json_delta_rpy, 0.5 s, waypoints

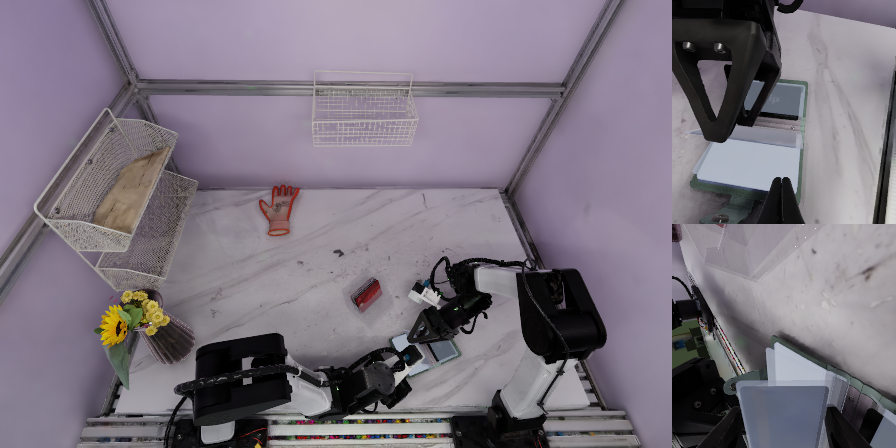R 202 -150 39, -31 73 -61, 21 -57 -80, 55. L 129 -113 50, 44 -76 -49, -87 -49 -1, 0. Camera -114 67 889, 63 -2 -78, -1 -100 1

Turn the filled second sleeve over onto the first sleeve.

{"right": {"position": {"x": 0.7, "y": -0.8, "z": -0.2}, "rotation": {"roll": -0.5, "pitch": -0.1, "yaw": -0.3}, "grip": 0.70}, "left": {"position": {"x": 12.6, "y": -30.8, "z": -11.8}, "rotation": {"roll": 1.1, "pitch": 0.8, "yaw": -0.3}}}
